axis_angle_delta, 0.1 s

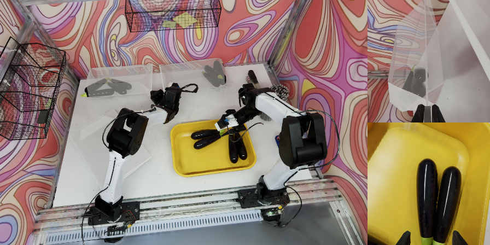R 274 -172 100, -8 65 -75, 92 33 19, 43. L 537 127 73, 81 51 -27, -11 -32 -94, 7. Camera -114 14 865, 50 -3 -86, -10 -99 -3

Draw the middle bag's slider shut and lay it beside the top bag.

right gripper: 4.4
left position: 0.0 0.0 -0.1; rotation: 0.01 0.72 -0.70 0.5; gripper: 2.5
